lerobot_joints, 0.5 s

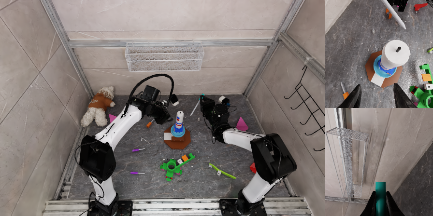R joints 19 99 52 45 6 78, 494 -162 241, 98 21 -4, 0 -22 -98, 15. L joints -27 103 95 -46 24 31, 385 31 225, 28 -62 -74, -91 -41 0, 48. Camera -122 67 897, 64 -1 -77, -1 -100 0
{"right_j1.pos": 19.3, "right_j2.pos": 99.3, "right_j3.pos": 51.6, "right_j4.pos": 44.7, "right_j5.pos": 6.3, "right_j6.pos": 77.9, "right_grip.pos": 16, "left_j1.pos": -26.9, "left_j2.pos": 103.4, "left_j3.pos": 95.2, "left_j4.pos": -45.7, "left_j5.pos": 24.5, "left_j6.pos": 30.5, "left_grip.pos": 51}

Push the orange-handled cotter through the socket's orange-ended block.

{"right_j1.pos": 18.4, "right_j2.pos": 93.4, "right_j3.pos": 43.6, "right_j4.pos": 47.1, "right_j5.pos": -2.6, "right_j6.pos": 65.2, "right_grip.pos": 0, "left_j1.pos": -21.3, "left_j2.pos": 96.2, "left_j3.pos": 71.3, "left_j4.pos": -20.6, "left_j5.pos": 23.8, "left_j6.pos": 25.1, "left_grip.pos": 52}
